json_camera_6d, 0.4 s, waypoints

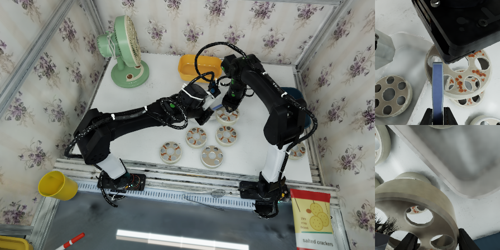R 191 -79 895, 1 50 86, 52 -74 43, 40. L 95 -59 847, 64 -5 77, 55 73 -41, 10. Camera 894, 0 -49 -87
{"right": {"position": [0.191, -0.079, 0.895], "rotation": [-0.856, -0.443, 0.265, 0.516, -0.742, 0.427], "gripper": 0.040}, "left": {"position": [0.095, -0.059, 0.847], "rotation": [0.540, -0.683, -0.491, 0.546, 0.729, -0.413], "gripper": 0.010}}

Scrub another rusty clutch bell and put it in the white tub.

{"right": {"position": [0.191, -0.079, 0.895], "rotation": [-0.856, -0.443, 0.265, 0.516, -0.742, 0.427], "gripper": 0.000}, "left": {"position": [0.079, -0.049, 0.868], "rotation": [0.574, -0.695, -0.432, 0.565, 0.719, -0.405], "gripper": 0.000}}
